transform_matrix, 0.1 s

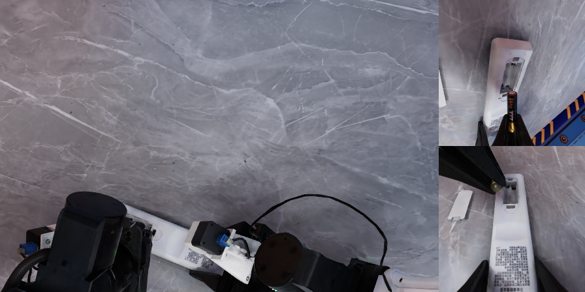R 247 -18 16, 51 63 -59, 76 -65 -4, 48. L 287 57 64, 35 -39 -85, 79 -37 49, 9. Camera 150 -3 768, 30 -10 -95, -32 -95 0
right matrix: 0.411 0.759 0.506 0.247 0.426 -0.650 0.629 -0.018 0.806 -0.043 -0.590 0.016; gripper: 0.048
left matrix: 0.510 0.787 0.347 0.287 0.841 -0.372 -0.393 0.057 -0.180 0.492 -0.852 0.064; gripper: 0.009

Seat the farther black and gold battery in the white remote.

right matrix: 0.410 0.760 0.504 0.247 0.426 -0.648 0.631 -0.018 0.807 -0.044 -0.590 0.016; gripper: 0.004
left matrix: 0.546 0.755 0.362 0.294 0.814 -0.377 -0.442 0.046 -0.198 0.536 -0.820 0.066; gripper: 0.000
